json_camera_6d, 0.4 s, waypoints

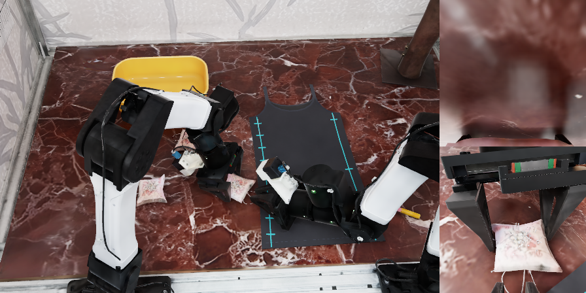R 84 107 986, -78 -9 62, 50 -68 54, 19. L 24 87 1028, 34 67 65, 35 -74 58, 63. Camera 883, 0 -61 -79
{"right": {"position": [0.084, 0.107, 0.986], "rotation": [-0.373, -0.730, -0.573, 0.503, -0.678, 0.536], "gripper": 0.019}, "left": {"position": [0.024, 0.087, 1.028], "rotation": [-0.872, -0.029, 0.489, 0.348, -0.738, 0.577], "gripper": 0.063}}

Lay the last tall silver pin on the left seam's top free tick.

{"right": {"position": [0.082, 0.101, 0.981], "rotation": [-0.347, -0.728, -0.591, 0.511, -0.675, 0.532], "gripper": 0.019}, "left": {"position": [0.024, 0.087, 1.028], "rotation": [-0.871, -0.027, 0.491, 0.349, -0.738, 0.578], "gripper": 0.042}}
